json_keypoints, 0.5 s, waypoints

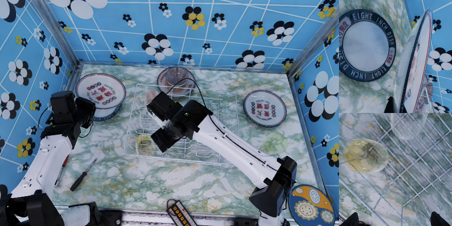R 276 51 193, 17 21 -96, 71 -70 -3, 80. L 394 351 176, 77 -2 -64, 60 -33 73, 5. Camera 10 39 865, 47 1 -88, 5 -100 1
{"right": {"points": [254.9, 25.3, 308.6, 240.6, 86.1, 194.6, 311.2, 15.9, 191.8]}, "left": {"points": [301.5, 353.6, 252.6, 401.2, 347.3, 185.1, 386.3, 355.6, 166.9]}}

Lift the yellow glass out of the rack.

{"right": {"points": [253.9, 82.2, 297.2, 240.5, 144.9, 183.9, 315.3, 77.3, 182.5]}, "left": {"points": [308.5, 373.1, 208.5, 413.3, 371.2, 149.2, 402.1, 373.1, 132.7]}}
